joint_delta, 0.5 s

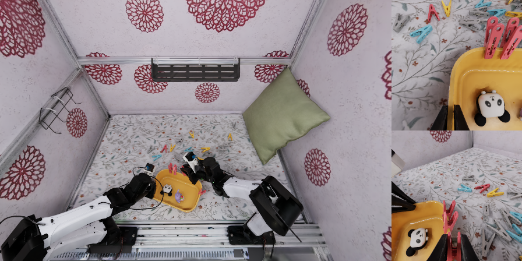R joints 39 86 30 32 -20 1, 272 -4 118, 45 81 -38, 84 -52 -13, 15. L joints -45 57 23 -15 -17 -20, 220 152 70, 65 -23 -72, -34 -94 0, 7. Camera -127 -61 883, 64 0 -77, -1 -100 0

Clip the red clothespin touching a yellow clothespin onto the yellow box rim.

R501584473731425456495 L500500500500500500495
